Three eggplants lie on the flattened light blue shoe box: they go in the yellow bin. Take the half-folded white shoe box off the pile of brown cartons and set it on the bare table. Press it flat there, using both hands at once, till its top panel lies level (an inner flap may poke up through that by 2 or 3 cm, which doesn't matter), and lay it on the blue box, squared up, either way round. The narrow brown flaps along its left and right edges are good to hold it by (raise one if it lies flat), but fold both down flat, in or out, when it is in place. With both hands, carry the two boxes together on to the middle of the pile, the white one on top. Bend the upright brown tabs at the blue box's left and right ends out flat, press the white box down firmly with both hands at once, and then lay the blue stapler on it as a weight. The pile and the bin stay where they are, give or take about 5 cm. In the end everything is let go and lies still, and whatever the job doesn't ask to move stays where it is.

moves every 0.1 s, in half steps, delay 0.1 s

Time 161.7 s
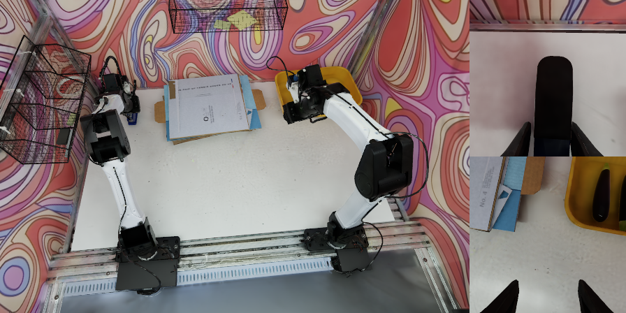C560 R548688400484588545595501532059 L387725440490581558599502514033

L500496500500500500488
L500496500500500500488
L500496500500500502488
L500496500500500502494
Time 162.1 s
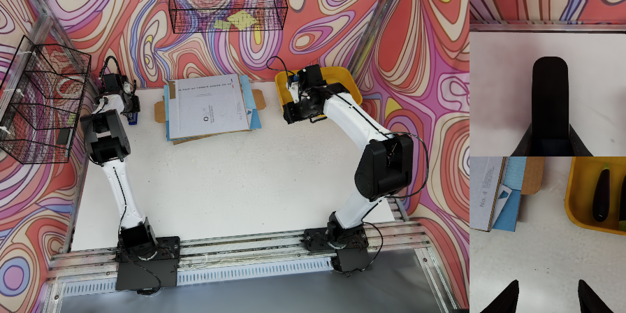C560 R548688400484588545595501532059 L387725440490581558599502514025

L500496500500500500494
L500496500500500500494
L500496500500500502504
L500496500
L500496500
L500496500
L500496500
L500496500
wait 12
L502466496500488506500
L504434494497476514500
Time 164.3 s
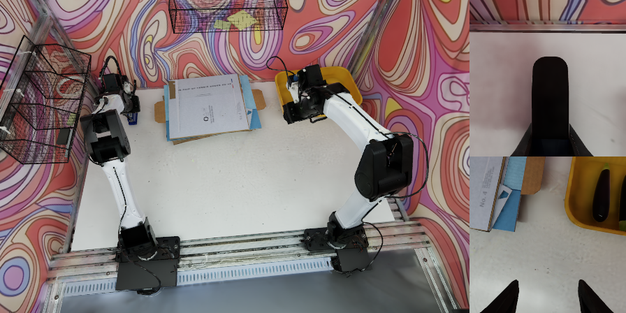C560 R548688400484588545595501532059 L387725440490581558599503514025

L509396483492466522500
L518360477490462523500
L545334493503470520500
L528358502511478513500
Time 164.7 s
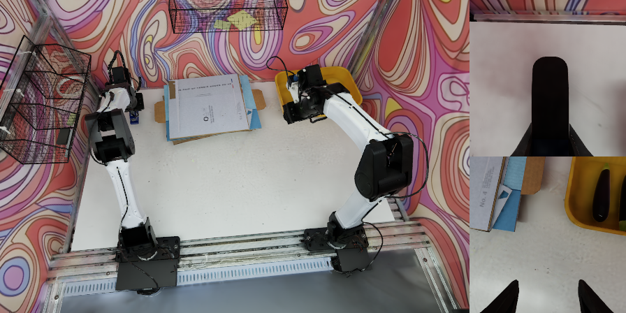C560 R548688400484588545595501532059 L392715437475585547596515524025

L544366505517482509500
L556410502514490501500
L568438501512494497500
L576450503513500493500
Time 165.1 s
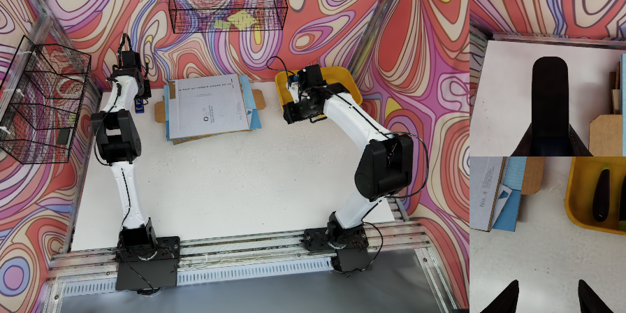C560 R548688400484588545595501532059 L402703437472583548595517526025

L564452507515500493500
L568456507515502493500
L570460505515504491500
L580464504513506491500
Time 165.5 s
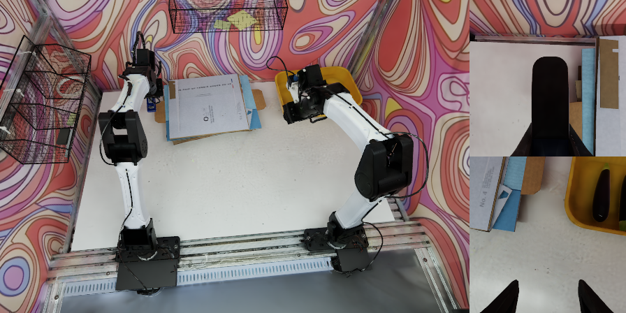C560 R548688400484588545595501532059 L415701437476584550597515521025

L560464504513502491500
L568460507515504489500
L576460507515506487500
L588460506515508487500
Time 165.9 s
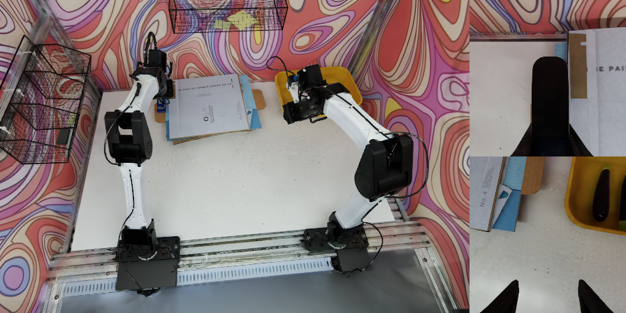C560 R548688400484588545595501532059 L424701437480584550598513517025

L570460507515506487500
L574460509515506487500
L578460510515506487500
L585458512515506485500
